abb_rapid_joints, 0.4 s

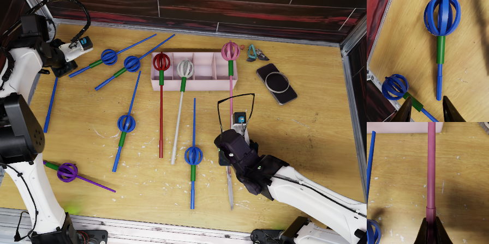R joints 42 76 36 -17 26 35, 273 -152 73, 65 1 -76, 0 -100 -1, 11. L joints 9 130 110 -41 11 70, 554 363 81, 50 -11 -86, -79 -46 -40, 41. Camera 1 6 846, 40 -2 -92, 0 -100 2
T_ROB_R: MoveAbsJ [41.7,75.8,35.9,-17.2,25.7,34.7], vmax, fine, tool0;
T_ROB_R: g_MoveTo 10.9;
T_ROB_L: MoveAbsJ [9.4,130.2,110.3,-40.8,11.0,70.4], vmax, fine, tool0;
T_ROB_L: g_MoveTo 40.7;

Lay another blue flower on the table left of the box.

T_ROB_R: MoveAbsJ [41.6,83.8,29.3,-3.6,25.1,34.2], vmax, fine, tool0;
T_ROB_R: g_MoveTo 9.2;
T_ROB_L: MoveAbsJ [9.1,132.4,103.4,-30.2,10.5,69.8], vmax, fine, tool0;
T_ROB_L: g_MoveTo 40.4;
